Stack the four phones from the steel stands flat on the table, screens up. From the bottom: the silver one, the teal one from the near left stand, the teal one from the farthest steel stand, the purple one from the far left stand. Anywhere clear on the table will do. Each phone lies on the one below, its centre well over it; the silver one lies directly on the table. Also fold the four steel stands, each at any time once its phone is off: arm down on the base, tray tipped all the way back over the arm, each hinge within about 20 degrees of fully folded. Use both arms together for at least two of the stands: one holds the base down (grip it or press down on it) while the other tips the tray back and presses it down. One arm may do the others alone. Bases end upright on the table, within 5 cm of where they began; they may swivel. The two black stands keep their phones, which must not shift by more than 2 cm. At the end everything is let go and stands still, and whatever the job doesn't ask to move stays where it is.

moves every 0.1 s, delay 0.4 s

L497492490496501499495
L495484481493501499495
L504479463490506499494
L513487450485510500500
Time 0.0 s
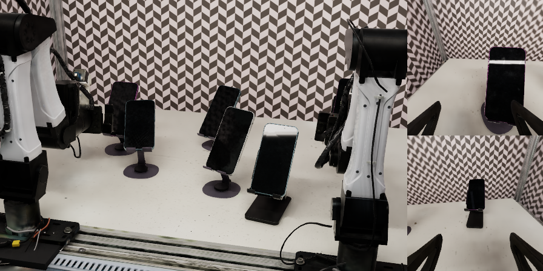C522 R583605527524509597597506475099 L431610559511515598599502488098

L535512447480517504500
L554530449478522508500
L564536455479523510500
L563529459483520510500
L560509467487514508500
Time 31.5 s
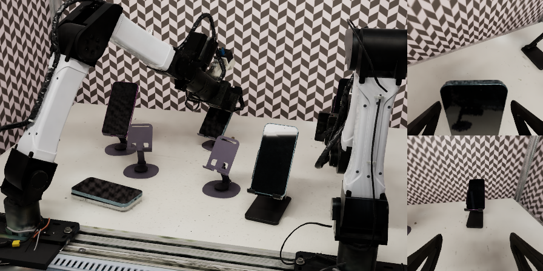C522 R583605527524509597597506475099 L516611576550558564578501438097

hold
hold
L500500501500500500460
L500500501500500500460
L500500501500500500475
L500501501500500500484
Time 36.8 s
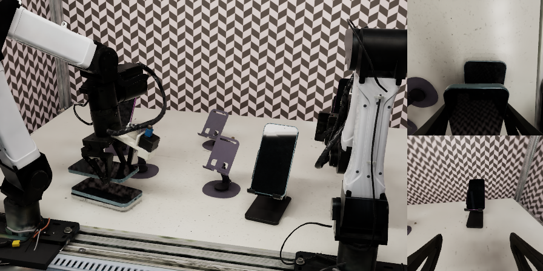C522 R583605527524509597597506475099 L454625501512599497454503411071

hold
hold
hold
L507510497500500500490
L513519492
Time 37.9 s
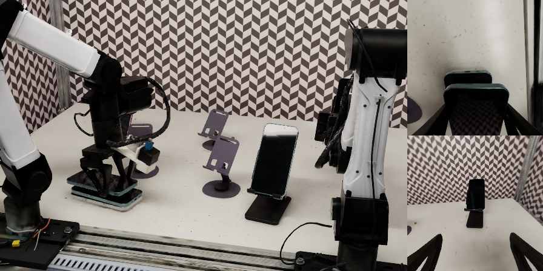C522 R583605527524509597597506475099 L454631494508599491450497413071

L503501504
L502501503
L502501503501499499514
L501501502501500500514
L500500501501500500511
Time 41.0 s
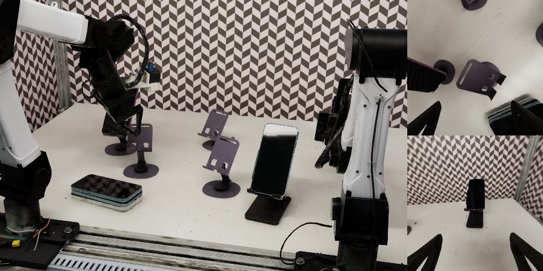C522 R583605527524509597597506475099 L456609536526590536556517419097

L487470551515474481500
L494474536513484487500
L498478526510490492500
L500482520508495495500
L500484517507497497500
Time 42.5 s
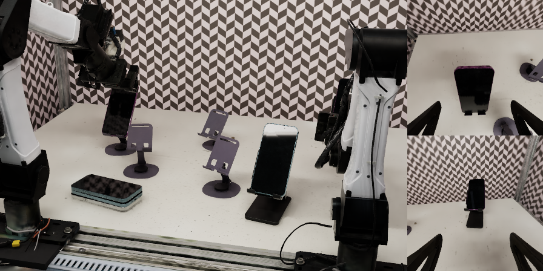C522 R583605527524509597597506475099 L447597566521568570596500471097

L504515515
L506521521500498502500
L507521524
L507512521
L507506519504500500500
L506499512504500499500
L505497507503500499500
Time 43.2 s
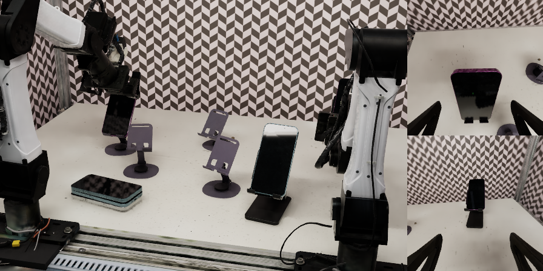C522 R583605527524509597597506475099 L447604570519571568596501472097

L504496503
L504497502
L504498501
L504499500
L502499500
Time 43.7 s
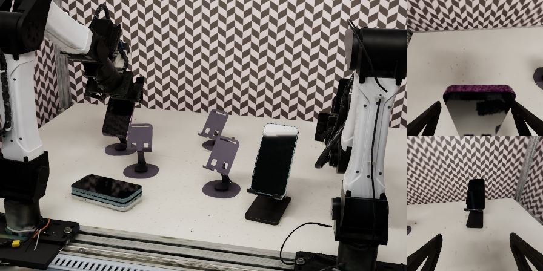C522 R583605527524509597597506475099 L448607575518569570596502473097

hold
L501500500500501500460
L501501500500501501460
L501501499500501501475
L500501499500500501484
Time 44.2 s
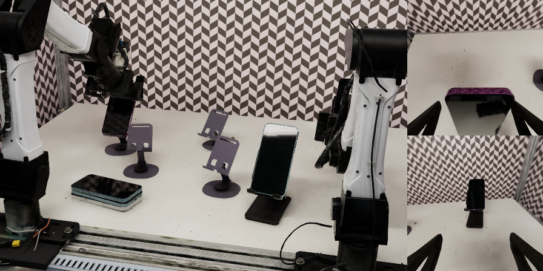C522 R583605527524509597597506475099 L448606575518569571596502474097

L500501499500500500484
L501501499500500500484
hold
hold
hold
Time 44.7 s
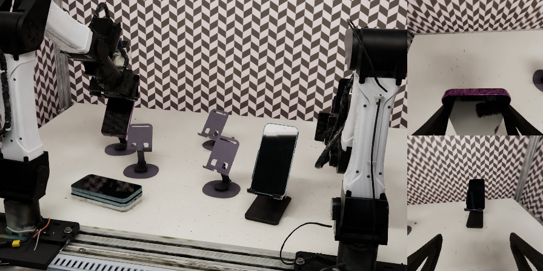C522 R583605527524509597597506475099 L449606576518568571596502474071

hold
L500498500
L501495500
L501491501501501500490
L501488502
L502474505503500499490
L503461508505500498490
L504448510508500497490
L504441510509500497490
L505438494500496492490
L506435479492492487490
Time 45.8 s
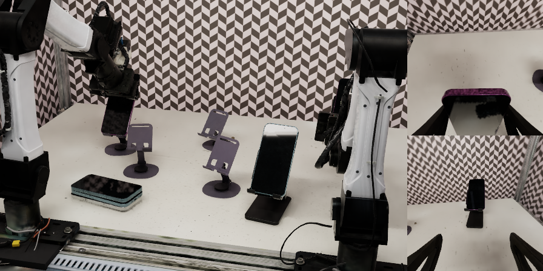C522 R583605527524509597597506475099 L449604576518569571596502474071

L503453457483485483490
L499475439476480481490
L495507427470476481490
L493526426467473483490
L492538428467471483490
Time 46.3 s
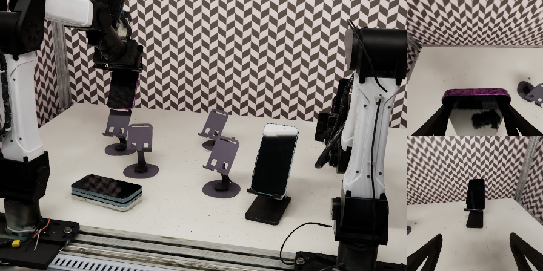C522 R583605527524509597597506475099 L452586578520566572597495477071

L490546428466470484490
L489550428467469485490
L491548429468469486490
L490545427470468488490
L488541426470466491490
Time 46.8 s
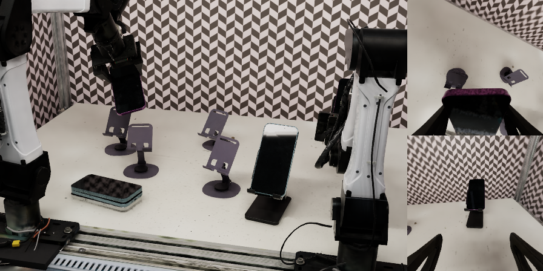C522 R583605527524509597597506475099 L453590555518584552596473510071

L484538425471465495490
L481536424471464498490
L480532429474466501490
L479527434476469502490
L482519446481474503490
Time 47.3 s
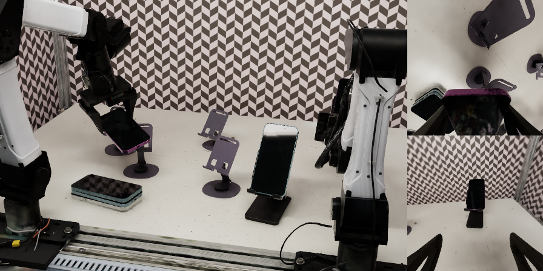C522 R583605527524509597597506475099 L450610530515596523581475554071

L484513455484479503490
L489506468488486503490
L491502476491491502490
L492500481492495502490
L492500482493497502490
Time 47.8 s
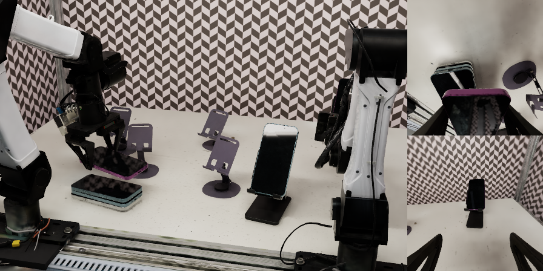C522 R583605527524509597597506475099 L444622510509600503556492582071

L492500482493498501490
L492500482493499502490
L493500483494499502490
L494499487495500502490
L496500491496500501490
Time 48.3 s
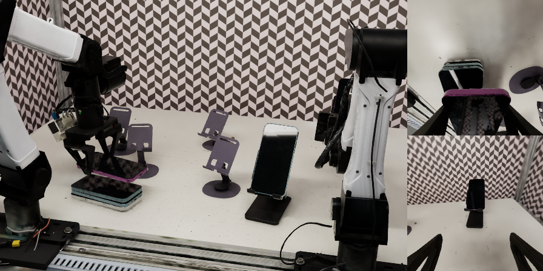C522 R583605527524509597597506475099 L444623508508600501549495587071

L498500495
hold
hold
hold
hold
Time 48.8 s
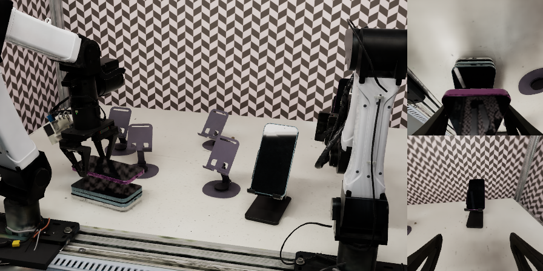C522 R583605527524509597597506475099 L442623503507600496548501588071

L498510502
L497519502
L498522503
L500520506
L503512510503501498490
L503506509503501498490
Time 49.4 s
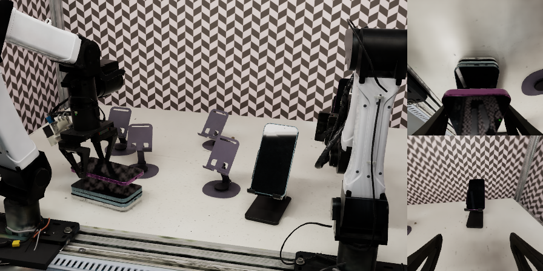C522 R583605527524509597597506475099 L441625502507600494548502588071

L503502509503501499490
L503502507
L502502506
L502502505
L501501504501500500514
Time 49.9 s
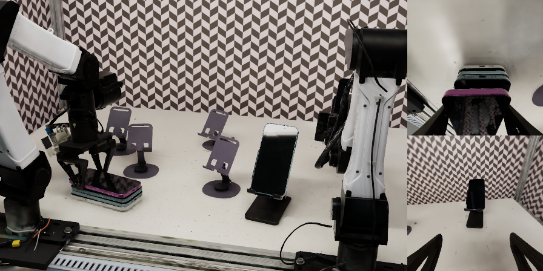C522 R583605527524509597597506475099 L440630502506600494549502587071

L501501503501500500514
L500500502501500500511
hold
hold
hold
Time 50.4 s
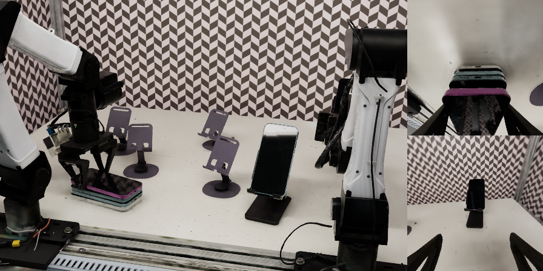C522 R583605527524509597597506475099 L441630503507600495549501587078

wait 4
L500485501500501500500
L501469502501502501500
L507457516508514503500
L512453528514526506500
L516458534518536511500
L518463537520541514500
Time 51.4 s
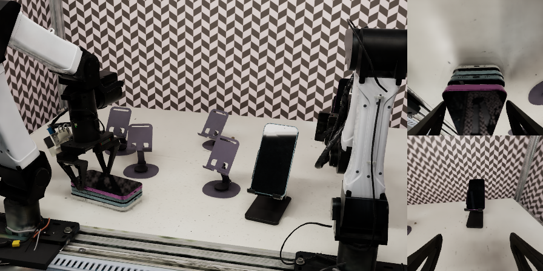C522 R583605527524509597597506475099 L441629503508600495549501587084

L521467537521542517500
L523466539523542518500
L527474541524542519500
L529483543525541519500
L526500537522534517500
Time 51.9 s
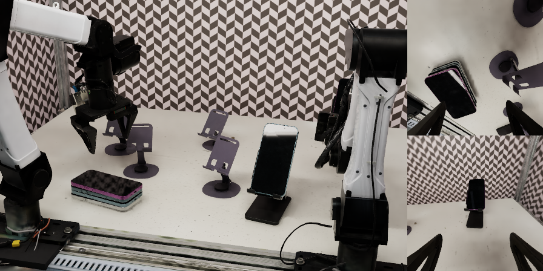C522 R583605527524509597597506475099 L450613516503599514576488564084

L524511532520528513500
L517508524515517508500
L510504516510510504500
L507497512508505501500
L505496508506503500500
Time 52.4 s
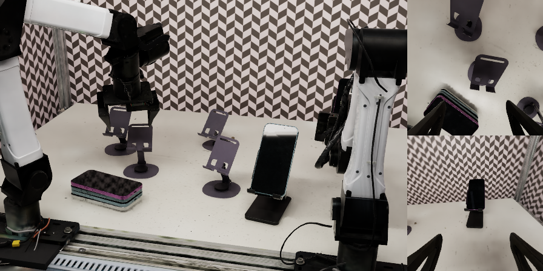C522 R583605527524509597597506475099 L459608527496593537599498517084

L503497505504501500500
L503497504504501500500
L503498503
L502499502
hold
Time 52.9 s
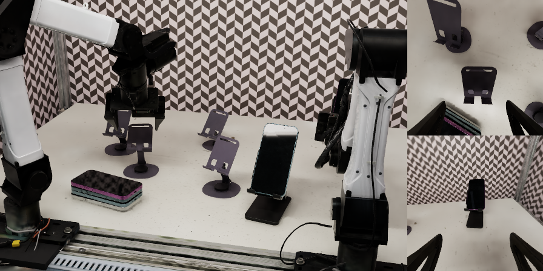C522 R583605527524509597597506475099 L462611531496590544600502505084

hold
hold
hold
hold
L500508503
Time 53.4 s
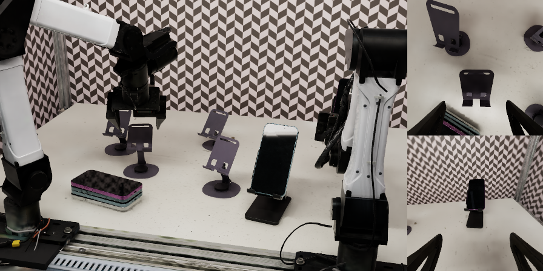C522 R583605527524509597597506475099 L463610532496588547600502504084

L501516508501501500500
L501522512501502500500
L503525514
L503522515
L503518514
L503511510
L503507507
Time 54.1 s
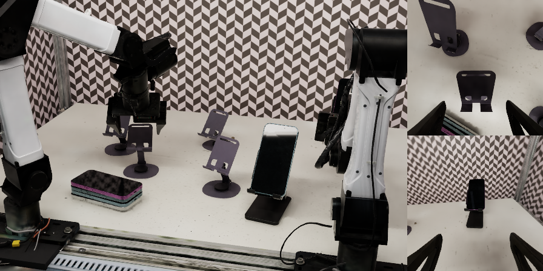C522 R583605527524509597597506475099 L463614533497588548600502502084

L502505504
L501505503
L500506502
L500506501
L500505500
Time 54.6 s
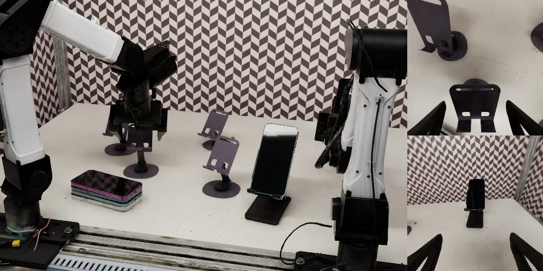C522 R583605527524509597597506475099 L463619537497587550600502502084

L501503499
L501501500500501499460
L501500500500501499460
L500500500500500500476
L500500499500500500484
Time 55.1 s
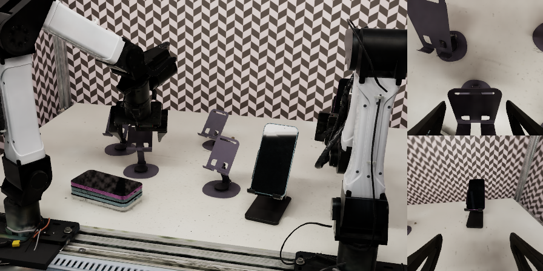C522 R583605527524509597597506475099 L463620537497587549600502502084

L500500499500500500484
L500500499500500500484
hold
hold
hold
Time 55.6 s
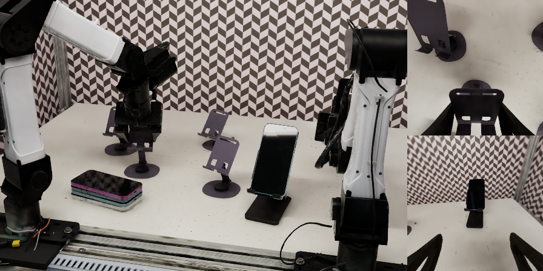C522 R583605527524509597597506475099 L463620537498587549600502501058

hold
L484526466482502507490
L468552432464504515490
L456559410453504519490
L444567388442504524490
L445565391443503524490
L445561396445503523490
L452547413453500521490
L460529433463499518490
L473513457474498513490
L485506477483498508490
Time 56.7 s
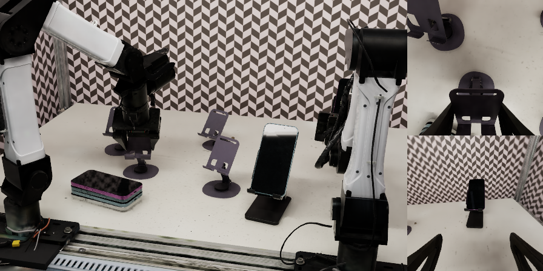C522 R583605527524509597597506475099 L462626530499593537600502498058

L492506494489497505490
L497507505493496503490
L501509512495496502490
L504511516496497500490
L503516513494498500490
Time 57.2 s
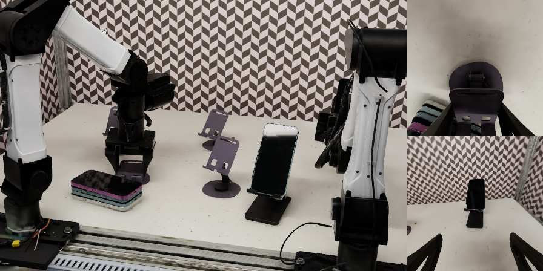C522 R583605527524509597597506475099 L459634519493599512600507497058

L503521509490499500490
L498524500489500502490
L500500500500500500490
L500500500
L500497500
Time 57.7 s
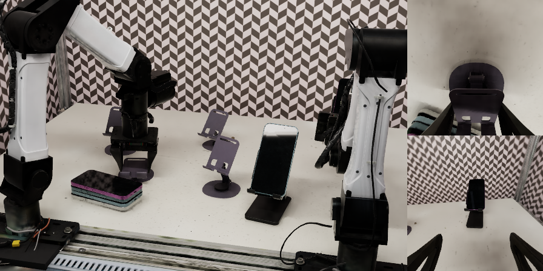C522 R583605527524509597597506475099 L461634525496599509600504502058

L499497501
L499497501
L497499499499500502490
L496502496498500503490
L497499499499500502490
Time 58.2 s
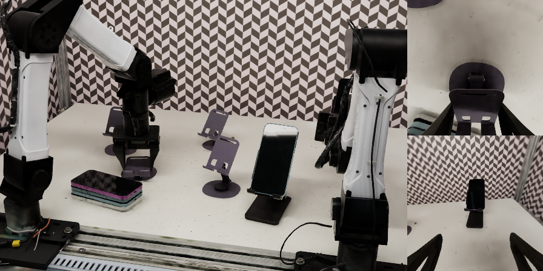C522 R583605527524509597597506475099 L462635527498600509600502503058

L499497501500500501490
L499497501500500501521
L499497500500500501521
L499497500500500501516
L499497500
L499497500
L499497500
L499497501
L500497501
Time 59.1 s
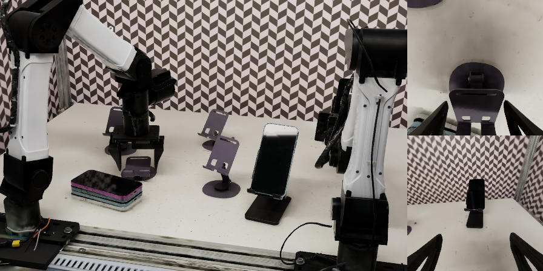C522 R583605527524509597597506475099 L462635527498600509600502503077

L501485501
L501473501
L497464514506503496500
L494459525512507492500
L485463543521512490506
L480469559528517489506
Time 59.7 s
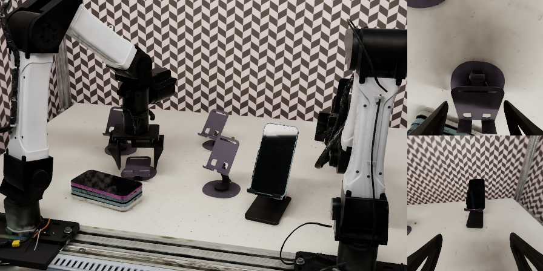C522 R583605527524509597597506475099 L462633527497600508600503503077

L475473565534520492506
L474473565537521495500
L479470557536520498500
L483466551535518499500
L490469539529515500500
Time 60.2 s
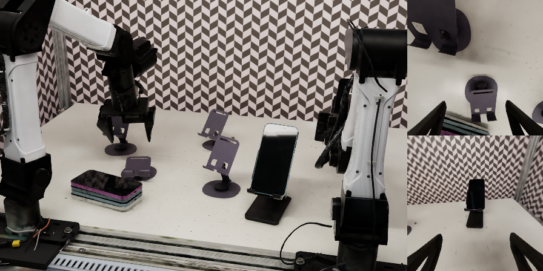C522 R583605527524509597597506475099 L456620539507596526600494495083

L494473530523512501500
L500480521517509500500
L503486514512507499500
L504490509508505498500
L504490507507503497500
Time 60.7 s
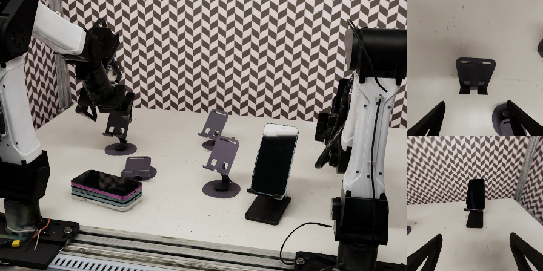C522 R583605527524509597597506475099 L444614556513583554598499478085

L504490506506503497500
L504491506506502497500
L503492505505502497500
L503494504504501498500
L501497502
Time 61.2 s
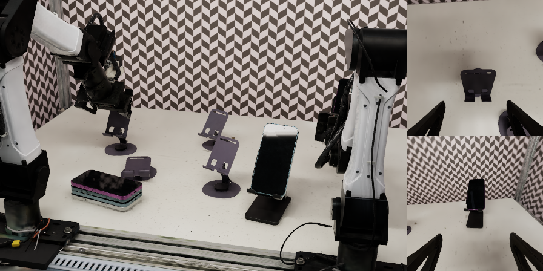C522 R583605527524509597597506475099 L444612559514579559596503473085

L501499501
hold
hold
hold
L502507506500499500500
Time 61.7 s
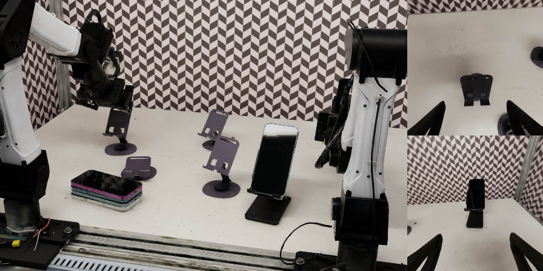C522 R583605527524509597597506475099 L444609560518576563596502471085

L504514512501498500500
L505520517
L506527519500498500500
L505524517
L504519515
L503511510
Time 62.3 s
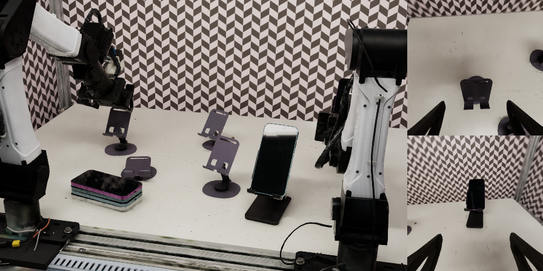C522 R583605527524509597597506475099 L445610562518574565596502471085

L502508506
L501506504
L500507502
L500508502498498501500
L500508501498498501500
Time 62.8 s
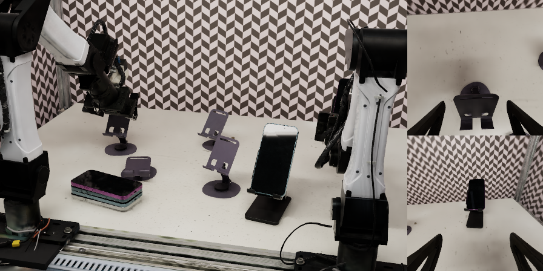C522 R583605527524509597597506475099 L447616567518574565596502471085

L499507501
L499503501
L500500501500499500460
L501499501500499500460
L501500501500500500474
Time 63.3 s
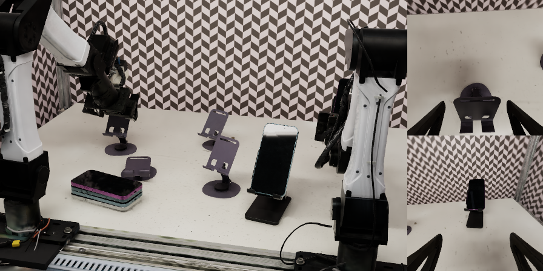C522 R583605527524509597597506475099 L447617567517574565596502472085

L501500501500500500484
L501500501500500500484
L501500501500500500484
hold
hold
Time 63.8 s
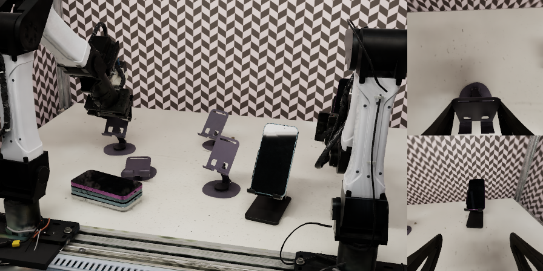C522 R583605527524509597597506475099 L446618568516574565597502474057

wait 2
L490533468483501505490
L480567437465501511490
L472584410453501515490
L464598385441500518490
L462600380439500518490
L460600375438500519490
L461595377440501518490
L462590381443501517490
L467576396444500517490
L474553416448500515490
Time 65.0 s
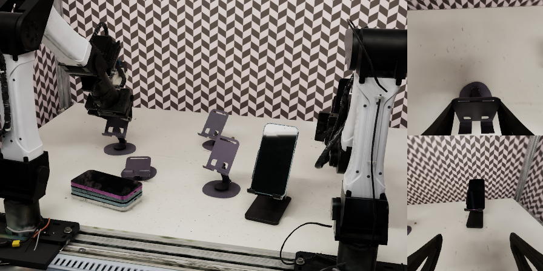C522 R583605527524509597597506475099 L446618567515576563597502474057

L480538436452500514490
L483532445455500512490
L486529454458500511490
L489527463462500510490
L492526473465500508490
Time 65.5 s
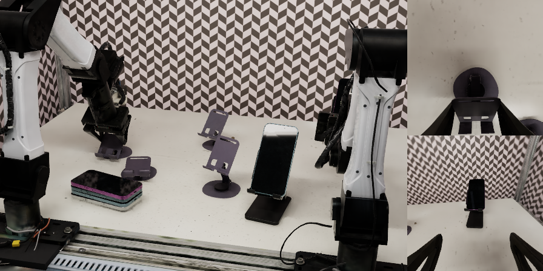C522 R583605527524509597597506475099 L443630558509591541597502475057

L495526482469500507490
L497528490472500506490
L498530497475500506490
L494533489478500505490
L490536479482500505490
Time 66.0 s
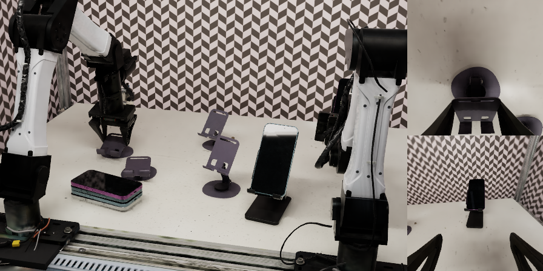C522 R583605527524509597597506475099 L445632561501599515596503474057

L487537473484500505490
L486540471484500505490
L486540471484500505490
L487540472484500505490
L487540472484500505490
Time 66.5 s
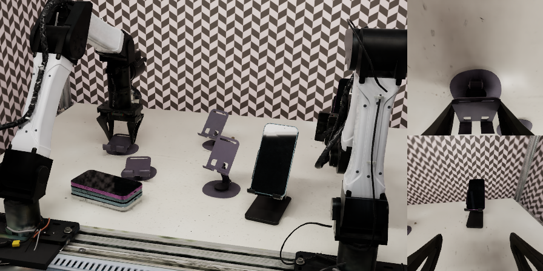C522 R583605527524509597597506475099 L447633566499600501596501474057

L487540472484500505490
L487540472485500505490
L487540472485500504490
L487540472484500505490
L487540471484500505490
L486539471484500505490
L487540472484500505490
R497503511498498502489 L492521484491500503490
R493506522495495503489 L497503497498500502490
R487512540491491506472 L497500499499500502490
R480518551486487509477 L497497500500500501490
R467527558479482514460 L496497500499499501521
R456533559473479518464 L496498499499499501521
R446539556467477522460 L497498498499500501517
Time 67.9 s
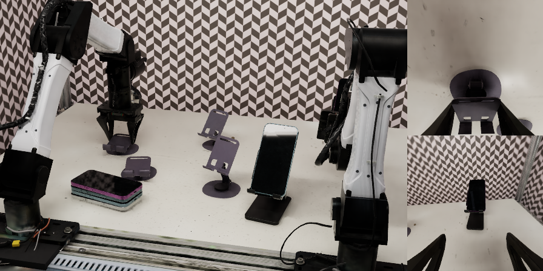C522 R583604531523510597597507476083 L447633566499600501596501474057

R440545550462477524466 L496500495
R436550542458477526478 L496486494497500501500
R434553534455477528500 L496471493497500501500
R433554525453477529500 L514463503507504498500
R432553516452478529500 L531462510517508496500
